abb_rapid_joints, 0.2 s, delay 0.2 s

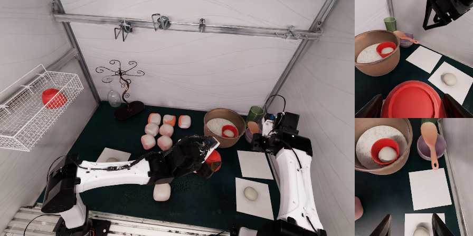R joints -15 77 80 -57 -5 -7, 336 -383 250, 59 -8 -81, -11 -99 1, 50. L joints -66 102 80 0 -13 -6, 252 -180 248, 56 -74 -36, -79 -61 2, 78. Camera -91 -58 804, 69 4 -72, 10 -99 4
T_ROB_R: MoveAbsJ [-15.5,77.1,80.4,-57.4,-5.3,-7.5], vmax, fine, tool0;
T_ROB_R: g_MoveTo 49.7;
T_ROB_L: MoveAbsJ [-66.3,102.2,80.4,-0.1,-13.1,-5.9], vmax, fine, tool0;
T_ROB_L: g_MoveTo 78.1;

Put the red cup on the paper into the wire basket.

T_ROB_R: MoveAbsJ [-6.5,73.3,71.0,-53.6,-3.6,-6.9], vmax, fine, tool0;
T_ROB_L: MoveAbsJ [-62.6,92.5,73.6,-5.7,-16.6,-7.5], vmax, fine, tool0;
T_ROB_L: g_MoveTo 71.8;
